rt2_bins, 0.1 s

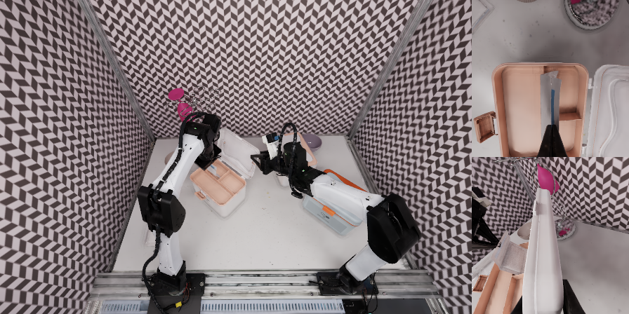R 407 4 239, 62 73 -29, 66 -69 -31, 24. L 400 197 213, 27 8 -96, 72 -68 15, 1. Camera -109 62 878, 63 2 -78, 0 -100 -3

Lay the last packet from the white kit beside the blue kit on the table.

0 128 128 128 128 128 128 206 128 128 128 129 128 128 254
